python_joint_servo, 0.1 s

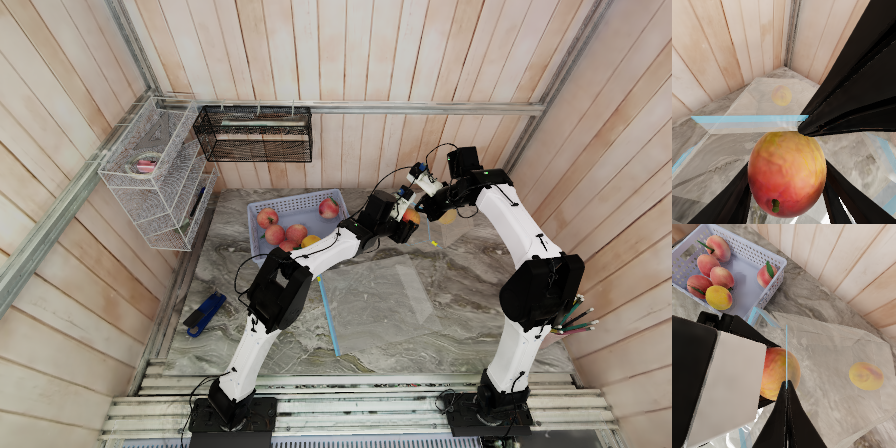R joints 8 111 110 -58 -21 -31, 469 -182 235, 43 42 -80, 70 -71 0, 1. L joints -42 130 108 -5 11 -3, 464 -155 182, 52 -72 -45, -77 -63 12, 64. Camera -117 72 882, 63 -2 -77, -2 -100 1
right.servo_j([0.143, 1.941, 1.927, -1.012, -0.363, -0.544])
right.gripper.move(0.001)
left.servo_j([-0.728, 2.275, 1.877, -0.085, 0.189, -0.045])
left.gripper.move(0.064)

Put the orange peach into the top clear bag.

right.gripper.move(0.000)
left.servo_j([-0.730, 2.284, 1.884, -0.112, 0.172, -0.055])
left.gripper.move(0.060)
